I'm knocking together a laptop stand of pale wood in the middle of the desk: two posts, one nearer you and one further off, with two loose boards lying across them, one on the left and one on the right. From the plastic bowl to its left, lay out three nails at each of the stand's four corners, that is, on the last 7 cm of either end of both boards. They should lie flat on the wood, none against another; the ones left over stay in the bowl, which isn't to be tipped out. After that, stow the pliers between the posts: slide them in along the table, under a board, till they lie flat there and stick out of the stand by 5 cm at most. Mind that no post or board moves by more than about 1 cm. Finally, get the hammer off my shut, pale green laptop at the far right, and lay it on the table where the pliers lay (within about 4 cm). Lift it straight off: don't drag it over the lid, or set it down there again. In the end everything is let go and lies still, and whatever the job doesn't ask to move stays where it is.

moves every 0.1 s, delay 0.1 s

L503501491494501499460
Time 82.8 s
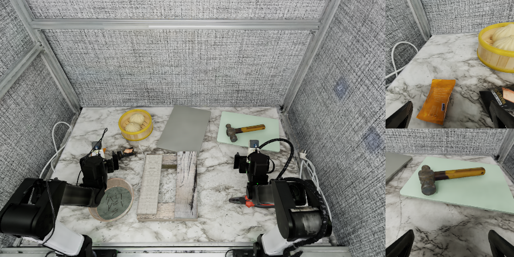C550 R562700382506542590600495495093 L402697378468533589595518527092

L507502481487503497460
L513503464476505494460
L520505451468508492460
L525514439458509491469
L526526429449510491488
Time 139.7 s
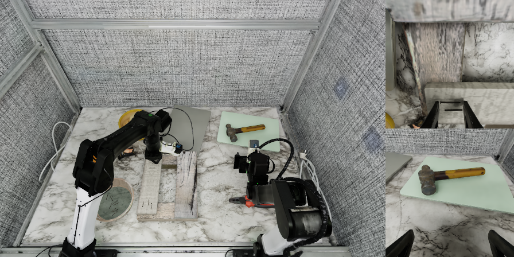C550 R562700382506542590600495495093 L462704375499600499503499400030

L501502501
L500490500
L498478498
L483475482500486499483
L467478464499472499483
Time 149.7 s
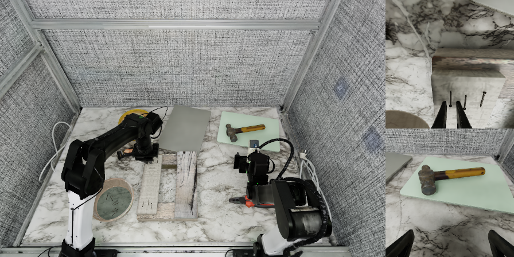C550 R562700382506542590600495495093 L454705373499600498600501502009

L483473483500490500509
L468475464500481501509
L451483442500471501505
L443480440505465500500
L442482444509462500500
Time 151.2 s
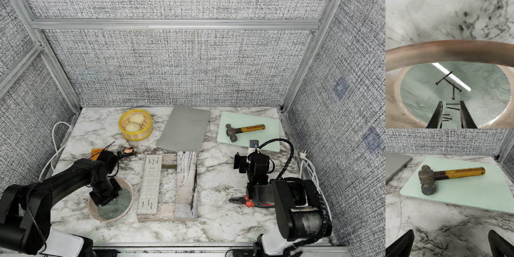C550 R562700382506542590600495495093 L421716334500600498574501567018

L499499503503500500500
L498499500
L498499498
L498499498
L498498498
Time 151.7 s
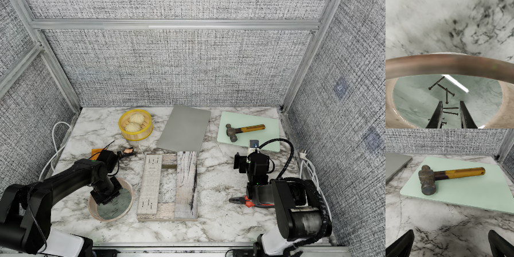C550 R562700382506542590600495495093 L421716334500600500574500567018

L498497500
L498498500
L498499499
hold
hold
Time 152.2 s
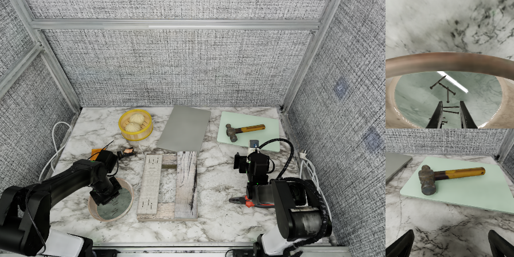C550 R562700382506542590600495495093 L421715335501600501574499567018

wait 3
L498501499
L499503499499499500500
L499505499497499500500
L500506500497500500500
L500508500496500501500
L501507500496500501500
L501506501497500500500
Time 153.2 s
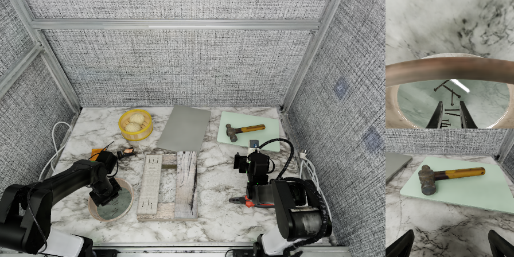C550 R562700382506542590600495495093 L420717334500600498574502568018

L501505502
L501505502
L502505502497500500482
L502505502497500500482
L501505501497500500494
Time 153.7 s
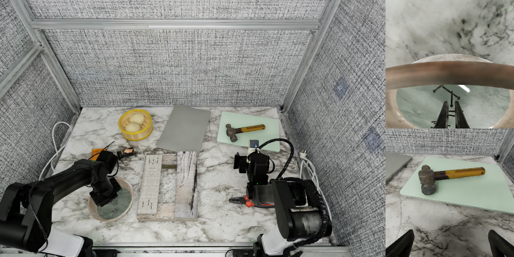C550 R562700382506542590600495495093 L420717334500600498574502567000

L501505500
L501494500499500500500
L501484500501500500500
L500470500505507502500
L500456502510514504500
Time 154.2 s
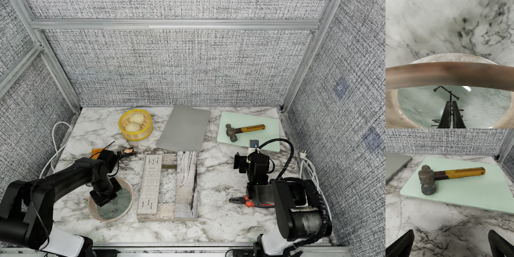C550 R562700382506542590600495495093 L420715333499600495574504567000

L501450505514520506500
L501452504513523508500
L500469501508518507500
L499483500503511505500
L499492500501506503500
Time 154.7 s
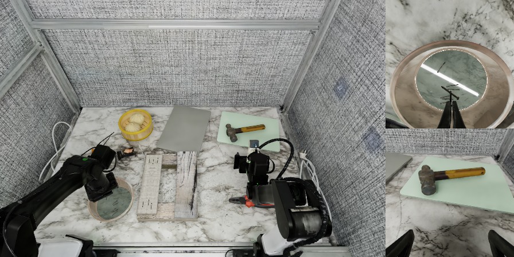C550 R562700382506542590600495495093 L419702334493599510586501551000

L501493502502503501500
L503493504503502500500
L503493505503502500500
L503493505503501499500
L502494505503501499500
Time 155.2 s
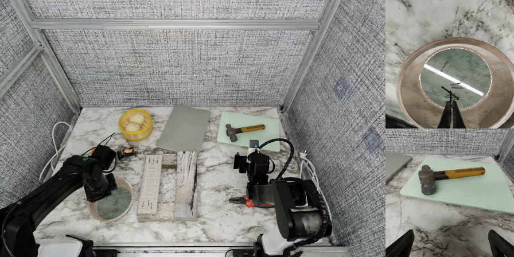C550 R562700382506542590600495495093 L419701334492599510588502548000

L501496502
L501498501
hold
hold
hold
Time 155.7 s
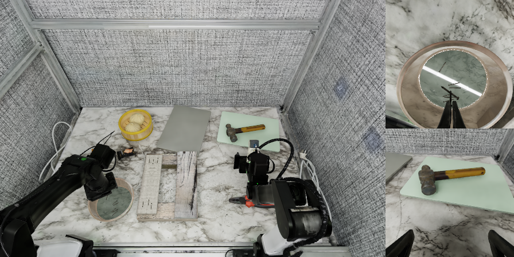C550 R562700382506542590600495495093 L420700335493599511588501548000

L503509502
L506517503499500499500
L509528504497500499500
L510538503496499499500
L509538502494499498500
L507532502493498496500
L506526502491498493500
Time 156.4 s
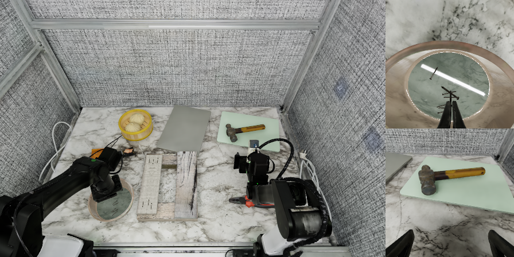C550 R562700382506542590600495495093 L422709336493599507589503546000

L504525499489498492500
L503518498492498493514
L503510499495499495514
L504504500498499496510
L502504499498499497500
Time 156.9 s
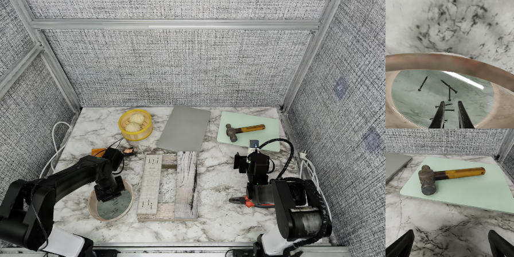C550 R562700382506542590600495495093 L423714336497600500589503546013

L497498499503512499500
L492491500508525500500
L480491500513537501500
L469494500516545503500
L470507499515540504500
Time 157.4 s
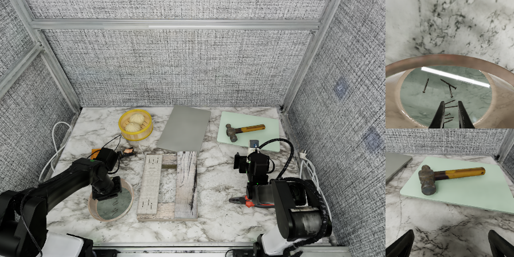C550 R562700382506542590600495495093 L419711337500599511598497522013

L478516501513535505500
L491515503509525503500
L498509506507516501500
L501502508506509500500
L502501505504504499500
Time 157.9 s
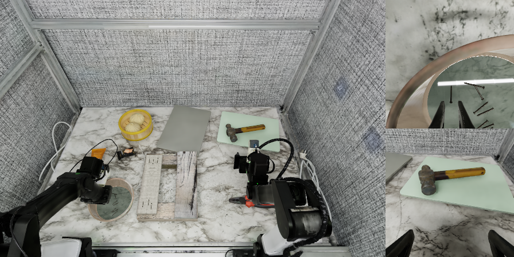C550 R562700382506542590600495495093 L413715337500598521600502492013

L501503501502502498500
L501503499
L501503499
hold
hold
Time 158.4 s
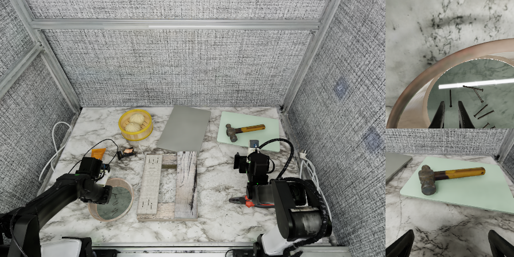C550 R562700382506542590600495495093 L413715337502597522600500490013

hold
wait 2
L499503499498499501500
L499505500496499501500
L499507500495499501500
L499508500494499501500
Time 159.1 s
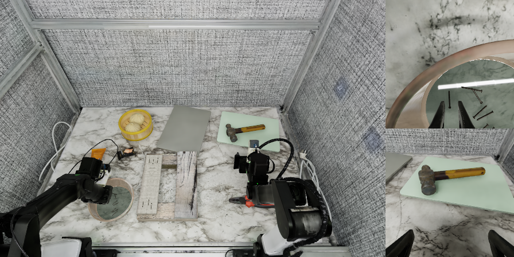C550 R562700382506542590600495495093 L413716336502598520600500490013

L499505502496499501500
L499505501497499501500
L499505501
L499505500
L499505501497499501487
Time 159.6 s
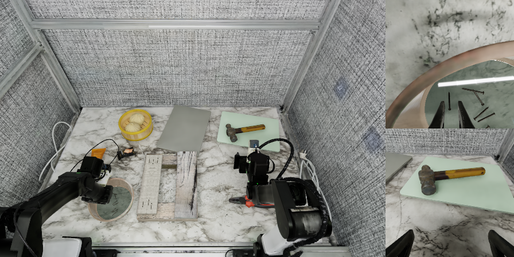C550 R562700382506542590600495495093 L413717337502598519600500490013

L499506501497499501487
L499506499
L500506497
L500495497499500500500
L500485497500500500500
L504468496501502500500
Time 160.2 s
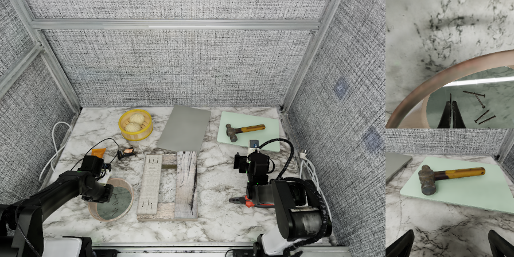C550 R562700382506542590600495495093 L413716337501598518600500491000

L507452496501505500500
L525445506502510499500
L543450510499514499500
L561470515497516500500
L567487521495514500500
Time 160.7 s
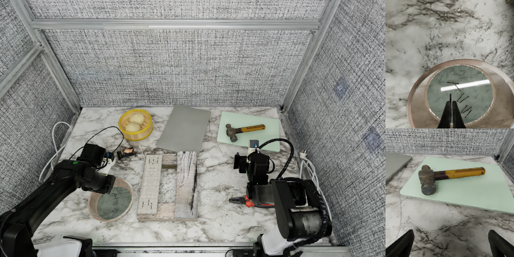C550 R562700382506542590600495495093 L424698344506597524597500476000

L568498526496511501500
L567498532498510501500
L569494537501510500500
L570492540503510499500
L570492540503511500500
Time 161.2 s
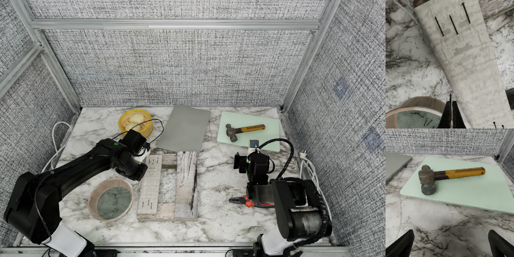C550 R562700382506542590600495495093 L453698356510598518590499457000

L570494538502512500500
L570495536501512501500
L569497533500513502500
L564501528499514502500
L558505523499514503500
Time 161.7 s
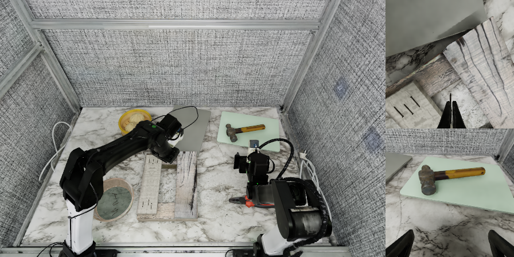C550 R562700382506542590600495495093 L484696376516596522582499443000

L537516511498510503500
L521524502498507503500
L506521493497504504500
L503514495498503502500
L503509496499502502500
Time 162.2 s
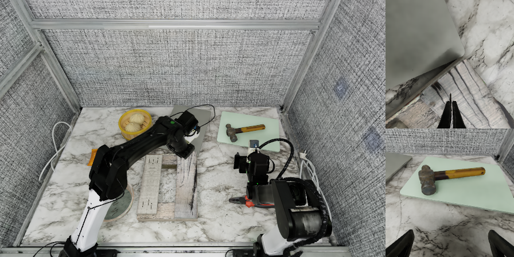C550 R562700382506542590600495495093 L493700380516596521578500438000

L503509496
L504508496
L503508496
L503507496
L502506497
